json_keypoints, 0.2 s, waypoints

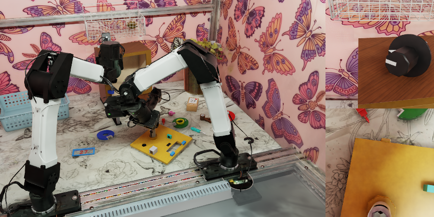R 224 -91 95, 45 -43 -78, -72 -69 -4, 40. L 486 22 280, 100 -2 -9, -2 -100 2, 25. Camera -685 148 715, 82 -26 -51, -30 -95 0
{"right": {"points": [169.1, -39.0, 187.9, 245.3, -70.3, 95.7, 202.0, -111.8, 93.5]}, "left": {"points": [366.9, 24.6, 291.5, 485.9, -0.7, 280.6, 486.8, 44.5, 279.6]}}

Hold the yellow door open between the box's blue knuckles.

{"right": {"points": [169.1, -38.9, 187.9, 245.5, -70.1, 95.7, 201.9, -111.8, 93.5]}, "left": {"points": [375.6, 19.8, 281.2, 494.0, -6.7, 266.4, 495.3, 39.3, 266.6]}}
